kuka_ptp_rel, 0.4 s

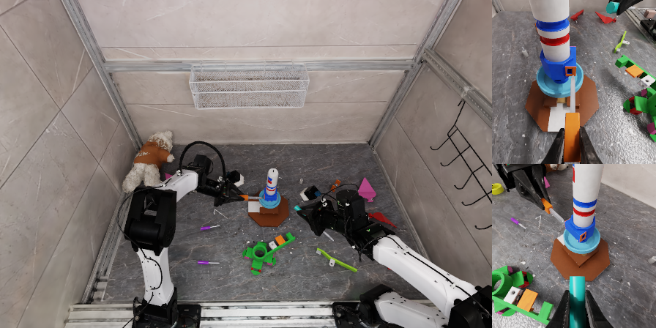R joints 23 62 33 -6 -21 -14, 282 -125 162, 57 62 -54, 74 -67 0, 15. L joints -11 114 77 -37 61 71, 368 82 121, -4 -88 -47, -100 4 1, 13. Camera -122 67 897, 64 -1 -77, -1 -100 0

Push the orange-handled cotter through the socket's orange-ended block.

R: GRIP(0.0)
L: PTP_REL {A1 -0.83, A2 -0.10, A3 -0.13, A4 1.35, A5 -0.46, A6 -1.17}
L: GRIP(0.0)
